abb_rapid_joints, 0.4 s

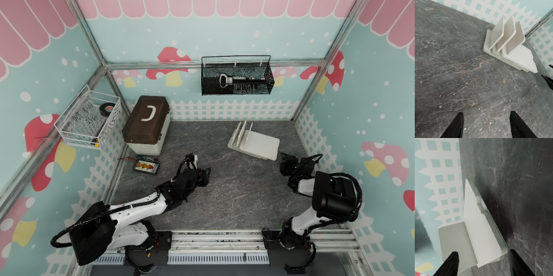R joints -21 94 25 43 -24 79, 385 -371 71, 90 11 -42, -42 -5 -91, 52. L joints -50 69 30 13 -16 -39, 272 60 145, 76 -47 -44, -25 -85 47, 49. Camera -125 45 883, 63 0 -78, 0 -100 0
T_ROB_R: MoveAbsJ [-20.6,94.0,24.8,42.5,-23.8,79.3], vmax, fine, tool0;
T_ROB_R: g_MoveTo 51.7;
T_ROB_L: MoveAbsJ [-49.9,68.8,29.5,12.8,-15.6,-39.1], vmax, fine, tool0;
T_ROB_L: g_MoveTo 49.2;

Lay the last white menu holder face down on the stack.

T_ROB_R: MoveAbsJ [-22.0,84.5,23.9,31.0,-25.5,77.9], vmax, fine, tool0;
T_ROB_R: g_MoveTo 52.5;
T_ROB_L: g_MoveTo 50.2;
